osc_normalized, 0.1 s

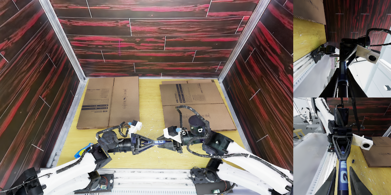R 107 -35 243, 1 95 -31, 100 -1 0, 29. L 108 3 240, 1 -100 0, 0 0 100, 18. Camera -120 35 874, 61 -3 -79, -6 -100 -1

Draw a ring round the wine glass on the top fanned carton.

[0.000, 0.000, 0.000, 0.000, 0.000, 0.000, 0.22, 0.000, 0.000, 0.000, 0.000, 0.000, 0.000, 1.00]
